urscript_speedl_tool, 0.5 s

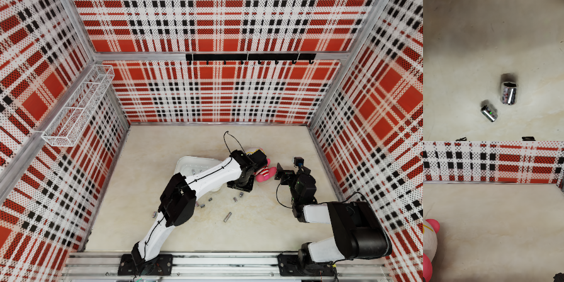R 358 770 492, 7 22 97, 100 -4 -6, 87. L 121 789 397, 5 99 16, 96 0 -27, 36. Camera 886, 0 77 64, 100 0 0

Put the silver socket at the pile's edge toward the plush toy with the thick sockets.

speedl(in_tool([0.000, 0.000, 0.000, 0.00, 0.00, 0.00]), a=5) # right
rq_move(0) # right
speedl(in_tool([0.002, 0.014, 0.040, 0.00, 0.00, 0.05]), a=5) # left
rq_move(149) # left
